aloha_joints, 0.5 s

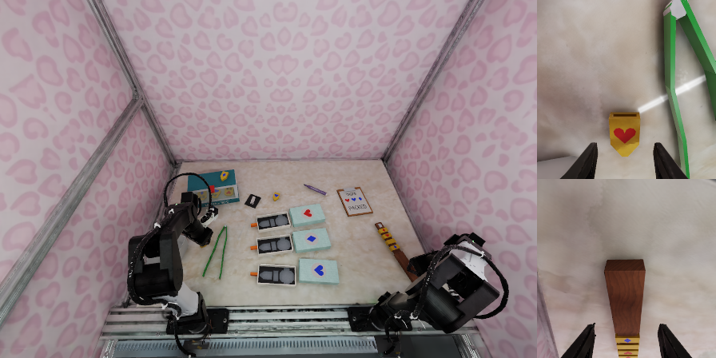R joints -56 78 47 -55 -11 109, 153 -473 59, 20 5 -98, -26 97 0, 52. L joints 8 92 55 -48 3 38, 280 332 37, 7 -4 -100, -50 -87 0, 48. Camera -112 66 893, 64 0 -77, -1 -100 0
[0.131, 1.609, 0.959, -0.839, 0.056, 0.655, 0.52, -0.983, 1.358, 0.817, -0.954, -0.200, 1.903, 0.56]

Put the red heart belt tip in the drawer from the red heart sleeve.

[0.122, 1.649, 0.922, -0.764, 0.052, 0.647, 0.53, -0.983, 1.358, 0.817, -0.954, -0.200, 1.903, 0.56]
